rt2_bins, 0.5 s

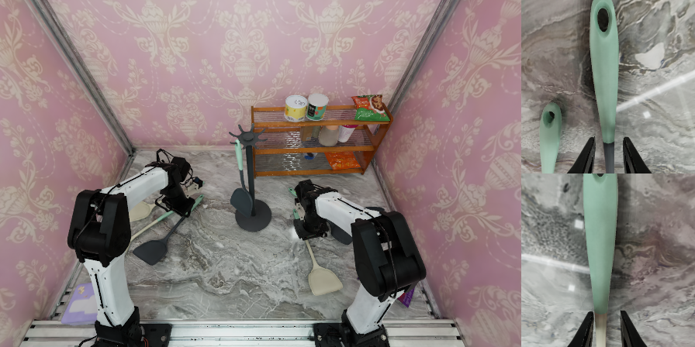R 295 -219 18, 0 -1 -100, 25 -97 1, 26. L 386 234 26, 0 1 -100, -51 -86 0, 27. Camera -47 -55 795, 63 0 -78, 0 -100 0

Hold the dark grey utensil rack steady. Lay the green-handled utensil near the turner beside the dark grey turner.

0 127 133 172 140 84 134 179 125 121 173 104 87 123 178
